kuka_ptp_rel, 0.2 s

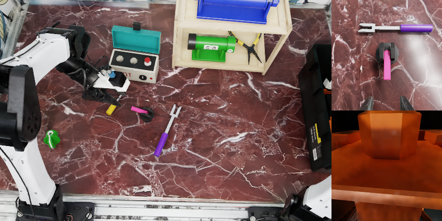R joints -31 108 73 -59 -6 -31, 284 -451 37, -2 11 -99, -2 -99 -11, 57. L joints -5 113 80 -66 44 107, 313 155 83, -22 -67 -71, -95 33 -2, 33. Camera -49 19 822, 41 0 -91, 2 -100 1

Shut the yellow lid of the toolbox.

R: PTP_REL {A1 0.40, A2 -1.85, A3 4.07, A4 -5.21, A5 0.76, A6 0.33}
R: GRIP(55.9)
L: GRIP(33.3)
